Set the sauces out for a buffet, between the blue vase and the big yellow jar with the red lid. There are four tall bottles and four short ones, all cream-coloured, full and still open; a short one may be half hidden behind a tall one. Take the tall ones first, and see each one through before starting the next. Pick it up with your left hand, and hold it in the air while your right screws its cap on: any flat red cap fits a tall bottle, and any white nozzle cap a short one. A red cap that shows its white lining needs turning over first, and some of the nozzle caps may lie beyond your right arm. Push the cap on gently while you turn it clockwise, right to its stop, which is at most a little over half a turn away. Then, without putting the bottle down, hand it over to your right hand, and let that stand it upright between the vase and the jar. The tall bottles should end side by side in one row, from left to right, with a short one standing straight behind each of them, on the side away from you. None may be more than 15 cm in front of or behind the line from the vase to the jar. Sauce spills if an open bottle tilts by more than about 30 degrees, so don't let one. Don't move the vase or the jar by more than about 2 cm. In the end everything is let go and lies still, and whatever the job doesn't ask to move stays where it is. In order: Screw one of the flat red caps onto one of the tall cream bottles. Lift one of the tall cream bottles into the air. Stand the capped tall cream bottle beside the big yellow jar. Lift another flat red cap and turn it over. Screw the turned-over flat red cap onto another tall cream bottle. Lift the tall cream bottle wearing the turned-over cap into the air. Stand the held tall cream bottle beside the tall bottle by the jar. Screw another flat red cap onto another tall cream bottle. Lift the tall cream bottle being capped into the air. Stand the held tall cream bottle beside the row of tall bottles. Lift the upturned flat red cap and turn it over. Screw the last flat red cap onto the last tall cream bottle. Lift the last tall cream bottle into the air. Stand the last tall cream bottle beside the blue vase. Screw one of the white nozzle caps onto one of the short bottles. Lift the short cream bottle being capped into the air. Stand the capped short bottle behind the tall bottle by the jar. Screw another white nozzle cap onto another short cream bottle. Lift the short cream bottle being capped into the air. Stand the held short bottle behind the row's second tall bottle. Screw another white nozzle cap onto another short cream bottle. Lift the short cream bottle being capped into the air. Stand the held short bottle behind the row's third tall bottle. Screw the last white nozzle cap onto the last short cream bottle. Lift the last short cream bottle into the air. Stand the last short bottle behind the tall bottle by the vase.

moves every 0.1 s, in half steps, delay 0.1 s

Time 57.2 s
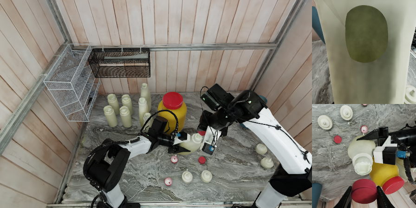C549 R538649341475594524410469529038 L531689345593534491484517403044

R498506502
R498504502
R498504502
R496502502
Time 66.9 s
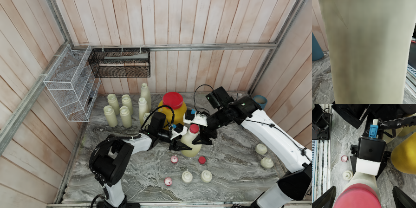C549 R529659344439579504510503599089 L533679342595512470470500405044

R496488496508502502500
R498484494508502502500
R500484496508502502500
R500486494506502500500
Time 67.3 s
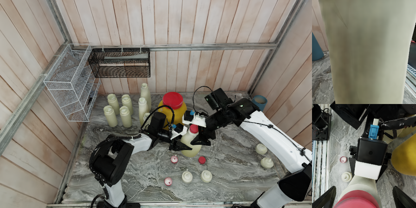C549 R528659344439579505510502599089 L533679342595512470470500405044

R500486494
R502486494
R502488496
R504490500
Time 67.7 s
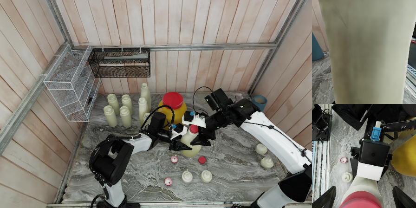C549 R528658343438579506510501599089 L533679342595512470470500405044

R504494502
hold
hold
hold
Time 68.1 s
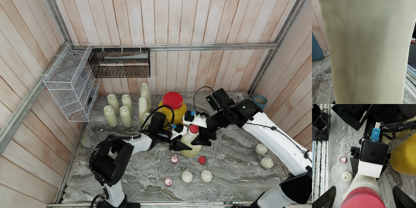C549 R529658343439579507511499599089 L533679342595512470470500405044

hold
R498498500500500500460
R498498500500500500460
R498500500500500500460
